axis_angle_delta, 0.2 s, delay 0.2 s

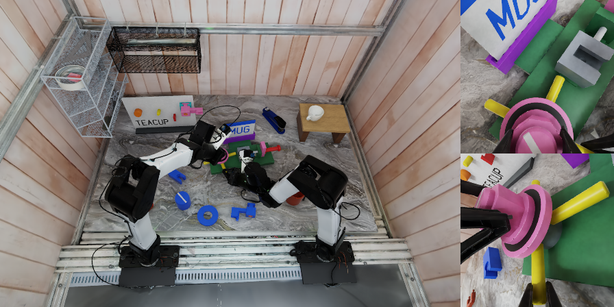R 312 34 40, 61 68 -41, 21 -64 -74, 12. L 376 62 90, 45 -43 -78, -71 -71 -2, 40. Camera -180 50 950, 54 -3 -84, -3 -100 2

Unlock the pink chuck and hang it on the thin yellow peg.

right position: 0.0 0.0 0.0; gripper: 0.0
left position: 0.1 0.2 -0.1; rotation: 0.00 0.01 1.00 29.9; gripper: 0.0
